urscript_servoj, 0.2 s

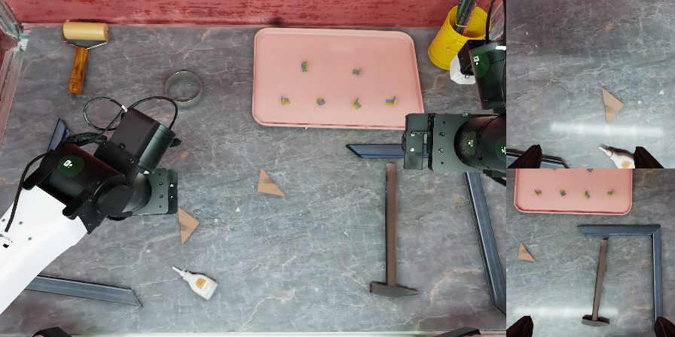R joints 16 81 106 -89 7 15, 276 -245 328, 46 -1 -89, -1 -100 1, 88. L joints -32 79 70 -64 -10 -32, 260 178 174, 33 1 -94, 4 -100 0, 69. Camera 15 13 836, 40 -1 -92, 0 -100 1
servoj([0.2719, 1.4105, 1.8583, -1.5486, 0.1256, 0.2537]) # right
rq_move(0) # right
servoj([-0.5527, 1.3810, 1.2263, -1.1225, -0.1823, -0.5646]) # left
rq_move(56) # left

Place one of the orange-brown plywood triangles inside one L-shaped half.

servoj([0.2719, 1.4105, 1.8583, -1.5478, 0.1256, 0.2537]) # right
servoj([-0.5787, 1.5152, 1.0982, -0.9313, -0.0681, -0.7108]) # left
rq_move(71) # left
